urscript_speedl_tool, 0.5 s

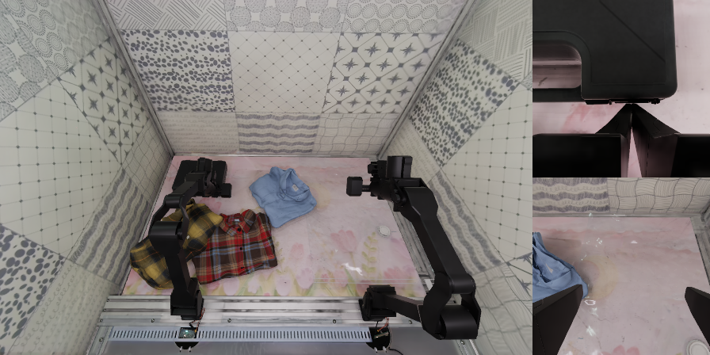R 357 599 464, -2 68 73, 100 2 1, 86. L -234 817 570, 1 91 42, 100 0 -3, 0. Camera 868, 1 78 63, 100 -1 0

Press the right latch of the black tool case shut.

speedl(in_tool([0.000, 0.000, 0.000, 0.00, 0.00, 0.00]), a=5) # right
rq_move(0) # right
speedl(in_tool([-0.008, -0.060, -0.084, 0.01, -0.06, -0.01]), a=5) # left
rq_move(139) # left
